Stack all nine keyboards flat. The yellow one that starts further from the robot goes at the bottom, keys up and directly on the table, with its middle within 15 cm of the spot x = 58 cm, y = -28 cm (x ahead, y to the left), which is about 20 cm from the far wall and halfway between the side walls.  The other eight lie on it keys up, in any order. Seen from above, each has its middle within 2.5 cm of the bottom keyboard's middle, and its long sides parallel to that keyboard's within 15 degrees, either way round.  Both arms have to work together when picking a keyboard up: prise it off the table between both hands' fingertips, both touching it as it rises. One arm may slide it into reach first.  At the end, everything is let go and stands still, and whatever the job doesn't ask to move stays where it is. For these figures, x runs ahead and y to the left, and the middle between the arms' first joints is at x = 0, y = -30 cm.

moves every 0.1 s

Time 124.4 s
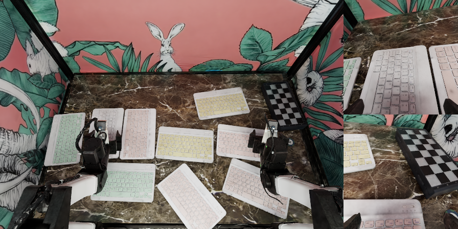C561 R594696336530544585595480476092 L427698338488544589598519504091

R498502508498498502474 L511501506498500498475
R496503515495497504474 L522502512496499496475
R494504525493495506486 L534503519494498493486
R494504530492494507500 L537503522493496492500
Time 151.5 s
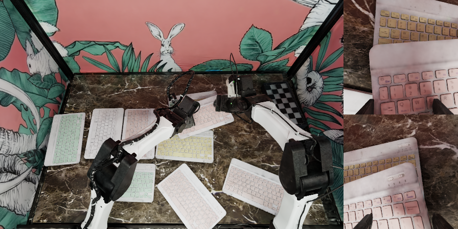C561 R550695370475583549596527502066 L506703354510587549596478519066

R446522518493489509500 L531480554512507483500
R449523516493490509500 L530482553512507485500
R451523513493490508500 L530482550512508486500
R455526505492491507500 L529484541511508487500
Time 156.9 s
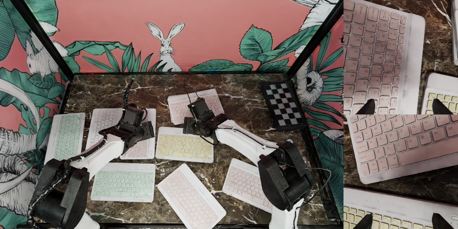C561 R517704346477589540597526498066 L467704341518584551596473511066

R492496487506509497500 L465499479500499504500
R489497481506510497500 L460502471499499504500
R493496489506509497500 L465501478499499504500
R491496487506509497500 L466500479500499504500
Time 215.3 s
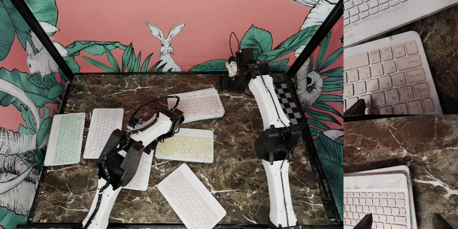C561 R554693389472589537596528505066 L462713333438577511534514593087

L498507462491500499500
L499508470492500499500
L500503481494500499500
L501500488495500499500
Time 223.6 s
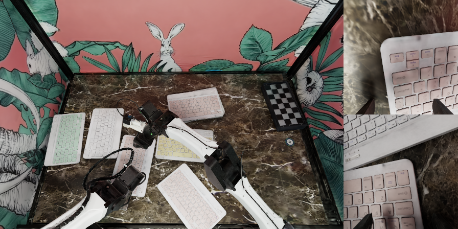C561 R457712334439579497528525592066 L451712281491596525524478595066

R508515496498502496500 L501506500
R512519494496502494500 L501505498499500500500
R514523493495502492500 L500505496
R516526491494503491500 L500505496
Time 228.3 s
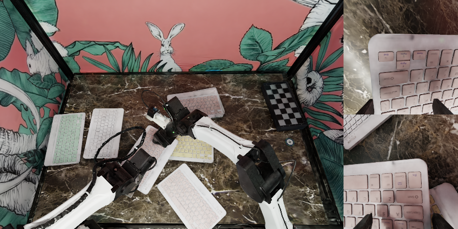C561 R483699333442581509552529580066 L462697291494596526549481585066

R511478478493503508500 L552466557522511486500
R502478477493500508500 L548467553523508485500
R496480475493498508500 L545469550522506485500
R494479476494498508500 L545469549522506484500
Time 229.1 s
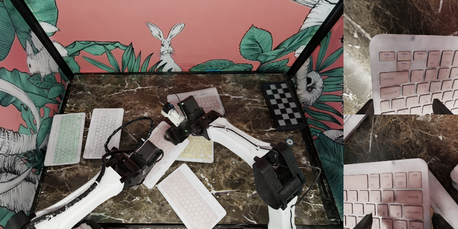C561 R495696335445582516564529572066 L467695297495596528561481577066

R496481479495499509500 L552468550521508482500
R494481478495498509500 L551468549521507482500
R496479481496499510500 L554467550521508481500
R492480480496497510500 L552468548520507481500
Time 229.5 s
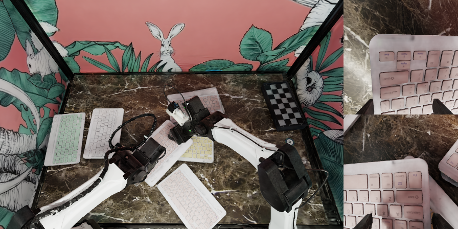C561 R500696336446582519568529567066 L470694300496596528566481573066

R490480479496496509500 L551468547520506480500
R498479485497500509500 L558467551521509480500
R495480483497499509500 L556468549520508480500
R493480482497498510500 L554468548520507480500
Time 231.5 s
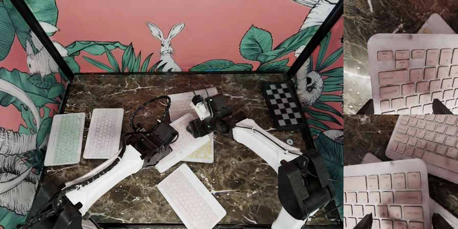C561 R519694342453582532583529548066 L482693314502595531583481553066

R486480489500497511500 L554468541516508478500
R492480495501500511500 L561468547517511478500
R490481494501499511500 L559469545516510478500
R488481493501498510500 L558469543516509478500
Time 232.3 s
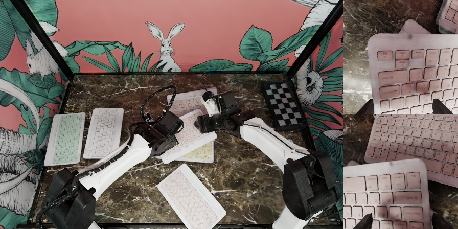C561 R528694346457582537588528538066 L488692322505594532588481543066

R485479494502497511500 L557469537515511478500
R483479493502496511500 L557470536514509477500
R487480500502499511500 L561471542515512478500
R486480499502498511500 L560471541514511478500
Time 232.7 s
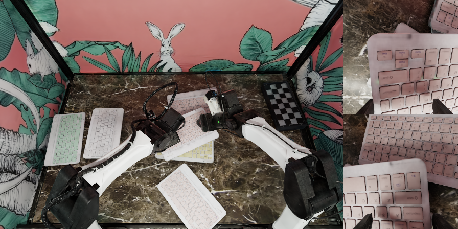C561 R531694348460582540590528534066 L490692326506594533590481539066

R483480498502497511500 L559471538514511477500
R486480504503499511500 L562472541514514478500
R483480503503498511500 L560471538514512478500
R481480501503497511500 L560472536513511477500
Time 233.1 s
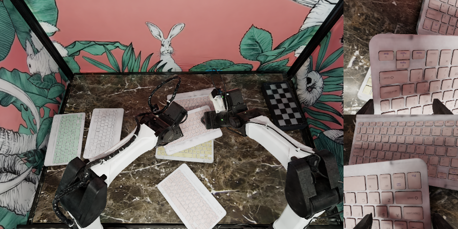C561 R535694350462583542592528528066 L493692331507594534592481534066

R484480507503499511500 L563472538513514477500
R481480506503497511500 L561472535513513477500
R479480505503496512500 L560472532513512477500
R479483512503498512500 L563475536512514478500
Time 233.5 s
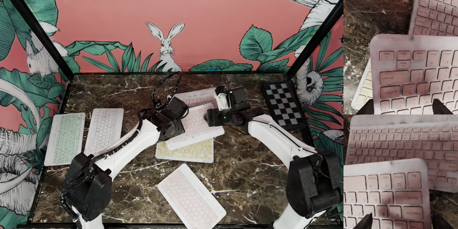C561 R538693353464582544593527524066 L495692335509593535594480529066

R477485510503497511500 L561475533512513478500
R483487520503499511500 L567477543512516478500
R478487513503497511500 L563476533511515478500
R481487520503499511500 L568476539511517478500
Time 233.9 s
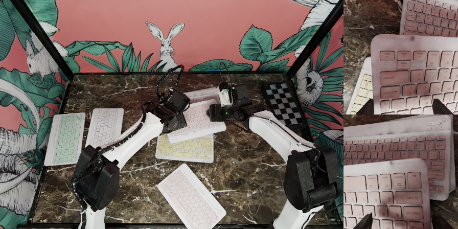C561 R542693358467582547594527519066 L498693344510593536595481524066

R477487512503497511500 L564476528510515478500
R476490521503497511500 L565480535511516478500
R475493527503498511500 L566484539510517478500
R473492523503497511500 L565483534510516478500
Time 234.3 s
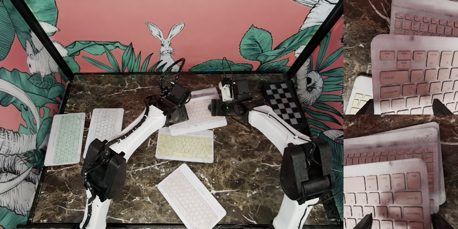C561 R545694366470582549595527513066 L500694353511592538596480520066

R473493522503497511500 L566484533509517478500
R472496525503496510500 L562488531509517480500
R473499535503497510500 L560492538509516480500
R472502535503497509500 L557497537508515481500
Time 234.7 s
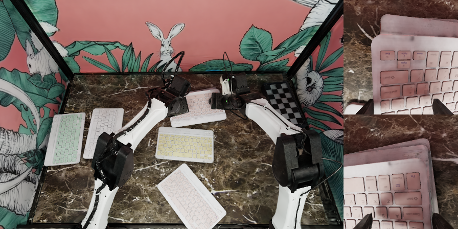C561 R546698375472582551596527509066 L501697364512591541597480516066

R471499520502496509500 L556494522506515481500
R473499514502495508500 L554495514505514482500
R474498512503495508500 L551495510505513483500
R475499515504495507500 L550496512505512483500
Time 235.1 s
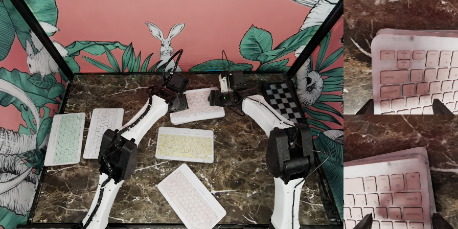C561 R546702380473582550596527507066 L501701369512590541597480514066

R476500514504496507500 L548498511505511484500
R476497513504496507500 L547496509505511484500
R477495511505496507500 L547494507505511483500
R477494510505496507500 L547493508506510483500
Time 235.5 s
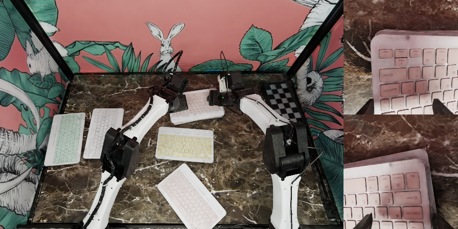C561 R546705382474583549596527507066 L501704370512591540597481513066

R478496509505496507500 L546494508506510483500
R479498510505496507500 L546496509506509484500
R479499510506496507500 L546498508506509484500
R479499509505496507500 L546498507506509484500
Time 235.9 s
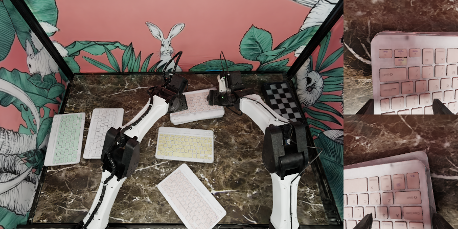C561 R546706383474582550596527507066 L501706371513591540597481513066

R479499508505496506500 L545494507506509484500
R479499506504496506500 L545492506506509484500
R479499505503496506500 L545493505506509484500
R479499504503496506500 L545493505505510485500
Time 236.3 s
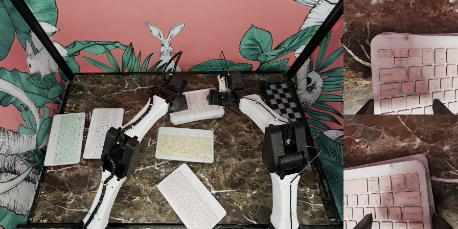C561 R546706384474582551596527507066 L501706372513590541597480513066

R479499504503496506500 L545493504505510485500
R479499504503496506500 L545492504505510485500
R479499503503496506500 L545491504505509484500
R479499503503496506500 L545491504505509484500
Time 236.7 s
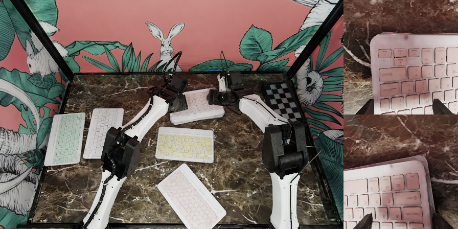C561 R546706384473581552596527507066 L501706372513591541597480513066

R480499502502496506500 L545491504505509484500
R480499501502495506500 L545491504505509485500
R480498501502495506500 L545491504505509485500
R480499501502495506500 L545492504505509485500
R495497505503500502500 L531495504504506489500
R509495510503504498500 L517498505502503494500
R509496509503503498500 L517498505502503494500
R520496512504504497500 L506497503502503495500
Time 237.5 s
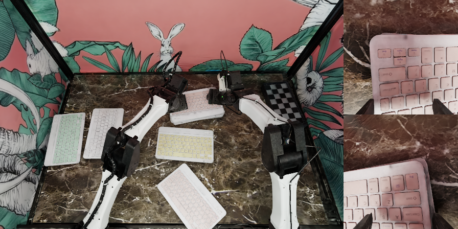C561 R546706385474581552596527507066 L501706372513590541597480513066

R533496513504506496500 L493497500501502496500
R540492515504505497500 L486492498501502496500
R543488515504505496500 L481483496501502496500
R543478515504506496500 L484472499501501497500
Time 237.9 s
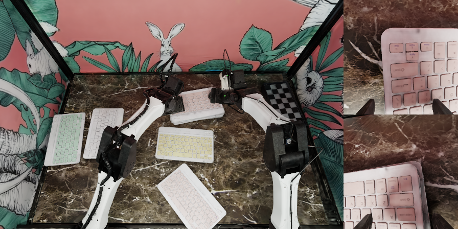C561 R549704386472580553596528507066 L497707370514591539597480513066

R537470512503506495500 L492459502502501497500
R525470499502506495500 L499460495503502497500
R517472487501506495500 L500465487503503497500
R513478473500508495500 L497477476501503497500
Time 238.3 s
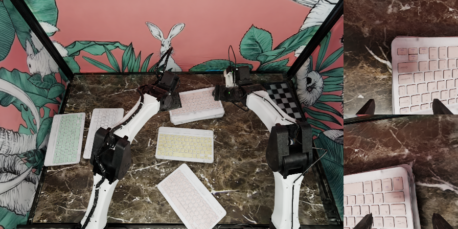C561 R551701385473581551596529506066 L494699370515590541597479512066

R510479465501510495500 L497487473501503498500
R507480466502511495500 L499492475502503497500
R506483470504512495500 L500494478504503497500
R509485473505514495500 L502494478505504496500
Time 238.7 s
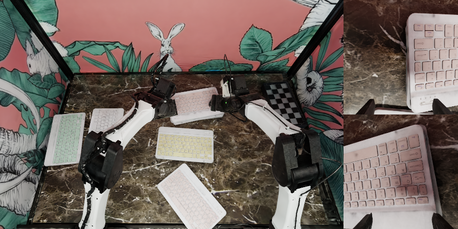C561 R546700369474584547596529502066 L490700360514591539597480512066

R510488472505515495500 L503492478506504496500
R514486485506514495500 L506489486506504496500
R513486486507513495500 L506490486506504496500
R513488484507514495500 L505493484506503496500
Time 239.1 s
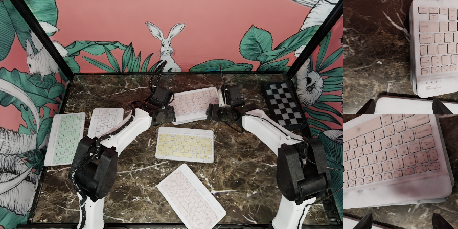C561 R542701359477586546596528497066 L488701354515590541597479510066

R511492473505514495500 L502497477505503497500
R512489484506513495500 L504495484505503497500
R511490485506513496500 L504494486505503497500
R512492484507514496500 L502495485506502497500
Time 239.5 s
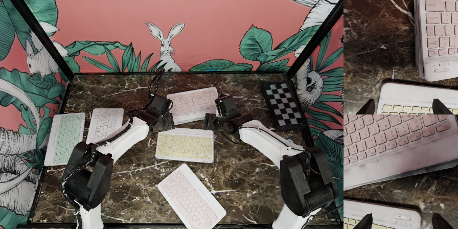C561 R539702348479587545596527492066 L487703348516589542597478508066

R511497475505514495500 L499499478505503498500
R511494484506513495500 L502497484505503498500
R512493490507513496500 L503496488505502498500
R515494494507513496500 L504497491505502497500
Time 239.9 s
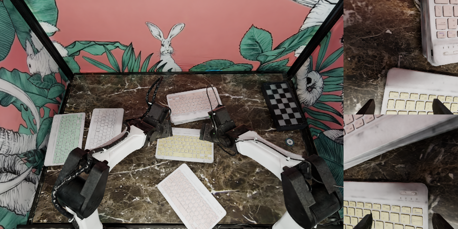C561 R535705338481588543596526487066 L485705342517589543597478507066

R516496491507513495500 L502499487504502498500
R514496493507512495500 L502499488504502498500
R515494498507511496500 L503496492504502498500
R517493503508511496500 L504496494504502498500
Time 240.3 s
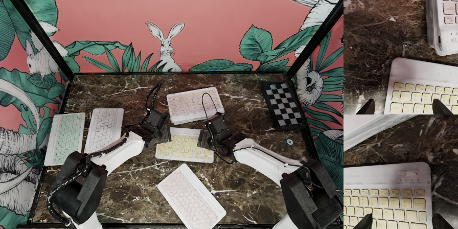C561 R533707332483589542595526483066 L484707338517588543597478506066

R519493505508510496500 L504496496504501498500
R518494506508509495500 L504498495503501498500
R517495506508509495500 L504498495503501498500
R517495506508509495500 L504498495503501498500
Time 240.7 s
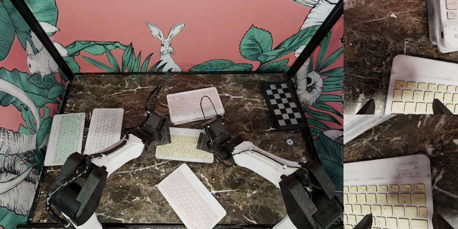C561 R533709329484589542595526482066 L484708336517588544597478505066

R518496506508508495500 L503498495503501498500
R519494507508508495500 L504496497503501498500
R519492510508508496500 L504495498502501498500
R519490512508508496500 L505493499502501498500
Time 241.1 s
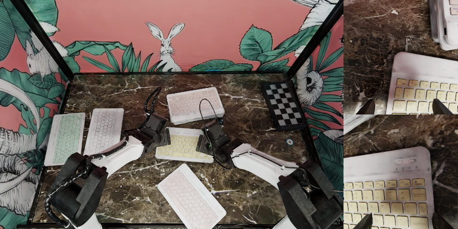C561 R533710328485589542595525481066 L484709336517588545597478505066

R519489513508507496500 L505494499502501498500
R519489512508507495500 L505494499502501498500
R519489512508507495500 L505494499502501498500
R517490511507506495500 L504494498
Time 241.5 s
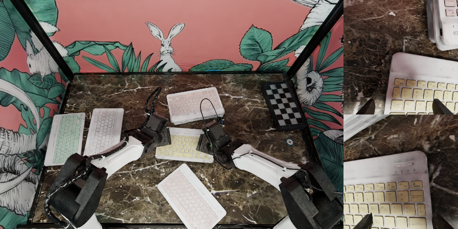C561 R534709329486588545595525480066 L485708336518587546597477504066

R514493509505505496500 L502496498
R511498506503504497500 L501499499
R509500503501503498500
R504501501 L500502499
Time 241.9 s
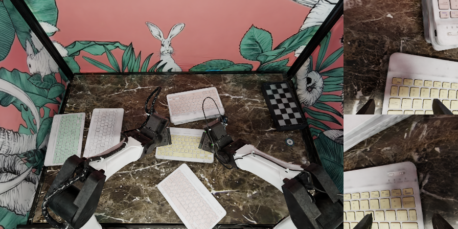C561 R537708331491587549595523477066 L485707336519586547597477504066

L500502499
L500502499
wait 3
R500504501 L499506500
R501508503 L498510501
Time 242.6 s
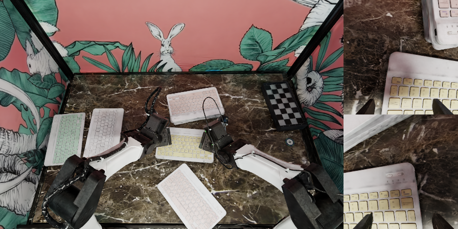C561 R537708331491587549594523477066 L485707335520586546597476503066

R501512503 L498513501
R500515501 L498515502
R499519499 L499516502
R499521497 L499518501
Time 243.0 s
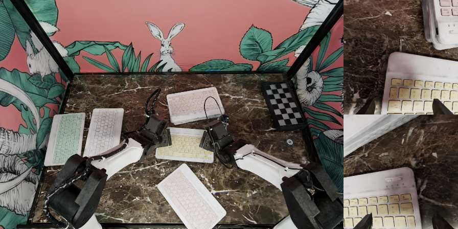C561 R537709332491586551594524476066 L485709336520586547597475503066

R500520495497499499500 L497518498497501501500
R500519494496499499500 L496518496496501502500
R501518492495499499500 L496518494495501502500
R501519491494498498500 L495518493495501503500
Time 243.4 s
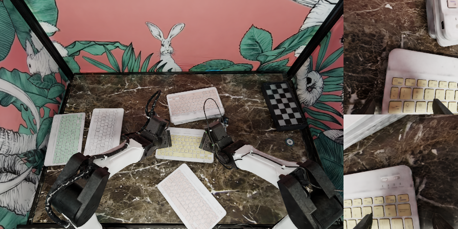C561 R538711332491586550594524476066 L485711335521586546597475503066

R501520489494498498500 L494519492494500503500
R502521487493498498500 L493519491494500504500
R502522486492498498500 L493520490493500504500
R502522485492498498500 L492521489493500504500
